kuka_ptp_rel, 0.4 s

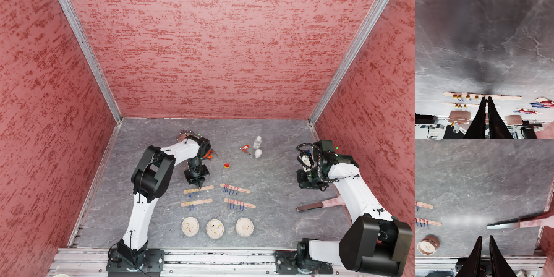R joints -8 76 59 -61 -3 -8, 255 -336 136, 21 0 -98, 0 -100 0, 13. L joints -30 127 92 -67 14 -50, 299 87 20, -28 -11 -95, 36 -93 0, 4. Camera -124 56 882, 63 -1 -77, 1 -100 1

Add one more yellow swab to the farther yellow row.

R: GRIP(13.7)
L: PTP_REL {A1 -0.01, A2 -0.27, A3 -0.33, A4 0.32, A5 0.05, A6 -0.02}
L: GRIP(19.5)
